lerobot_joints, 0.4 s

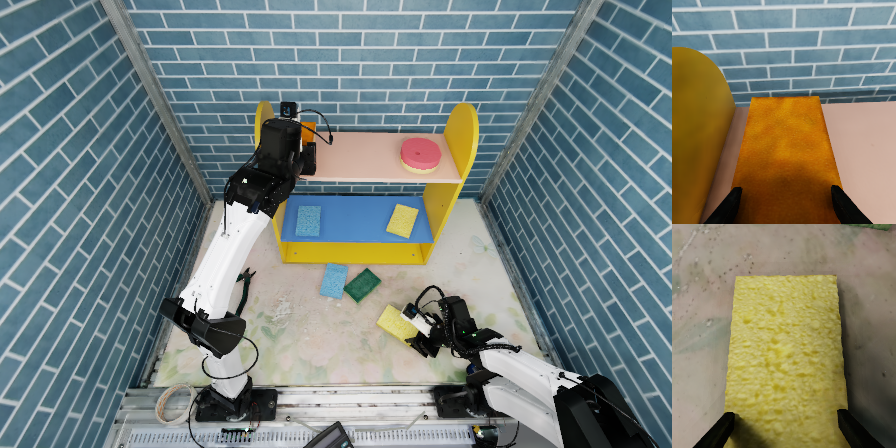R joints 19 58 10 -9 -21 -29, 181 -177 14, 35 50 -79, 82 -57 0, 63. L joints -26 103 130 -46 -21 -7, 463 140 473, 95 -7 -31, -7 -100 0, 57. Camera -118 59 894, 63 -1 -77, -1 -100 0
{"right_j1.pos": 19.3, "right_j2.pos": 58.3, "right_j3.pos": 10.0, "right_j4.pos": -9.2, "right_j5.pos": -21.2, "right_j6.pos": -29.2, "right_grip.pos": 67, "left_j1.pos": -26.0, "left_j2.pos": 103.2, "left_j3.pos": 130.4, "left_j4.pos": -46.3, "left_j5.pos": -21.4, "left_j6.pos": -7.4, "left_grip.pos": 60}

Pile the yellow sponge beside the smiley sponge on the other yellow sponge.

{"right_j1.pos": 19.2, "right_j2.pos": 57.6, "right_j3.pos": 10.6, "right_j4.pos": -10.9, "right_j5.pos": -21.3, "right_j6.pos": -29.3, "right_grip.pos": 43, "left_j1.pos": -25.6, "left_j2.pos": 103.1, "left_j3.pos": 128.8, "left_j4.pos": -44.7, "left_j5.pos": -21.2, "left_j6.pos": -7.3, "left_grip.pos": 100}
